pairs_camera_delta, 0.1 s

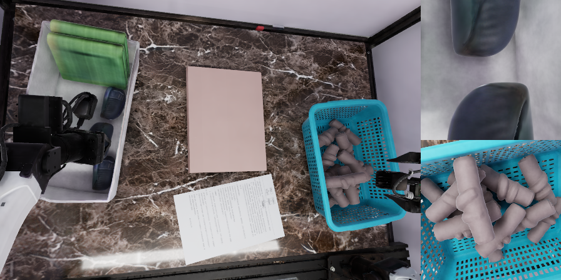R 422 89 578, -28 1 96, 10 -99 3, 76. L -270 5 601, 11 -10 99, 98 15 -10, 43. Camera 702, 22 -13 -97

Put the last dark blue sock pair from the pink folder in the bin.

R: position x=-3 y=+6 z=-3 rotation rx=+0.0 ry=+0.5 rz=-8.4 grip=-1 | L: position x=+6 y=-7 z=+19 rotation rx=+2.4 ry=+2.7 rz=-3.6 grip=-43
